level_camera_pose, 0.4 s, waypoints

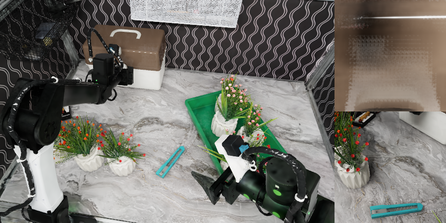R 104 477 223, -66 37 66, 71 0 70, 100. L -187 584 676, 13 39 91, 99 0 -15, 81. Camera 720, 0 79 62, 100 0 0
R526619306434537566571500570100 L453646419513539591599500485081

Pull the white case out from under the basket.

R526619306434537565570500571100 L453645421512539591599500487029
